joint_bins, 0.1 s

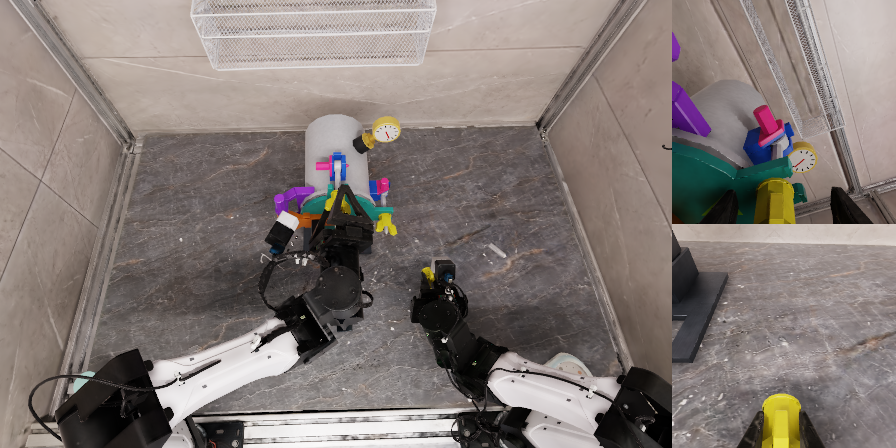R joints 45 77 13 31 40 22, 288 -176 74, 91 -1 -42, 0 -100 1, 21. L joints -57 94 55 44 -58 -62, 349 14 297, 100 0 4, -3 -38 92, 54. Camera 33 30 838, 45 -2 -89, -4 -100 0

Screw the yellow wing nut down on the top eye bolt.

128 128 128 128 128 128 28 128 128 128 130 128 129 152
